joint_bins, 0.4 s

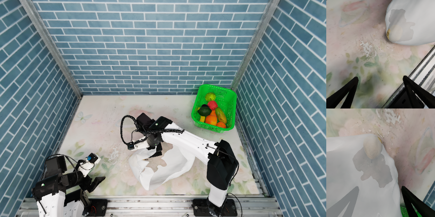R joints 52 103 90 -62 1 -55, 246 3 150, 17 21 -96, 94 26 22, 88. L joints 24 27 29 -71 37 58, 134 251 112, 50 -44 -74, -66 -75 0, 94. Camera -115 -55 880, 64 -1 -77, 0 -100 1

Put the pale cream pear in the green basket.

150 141 122 149 127 135 239 128 128 128 128 128 128 255
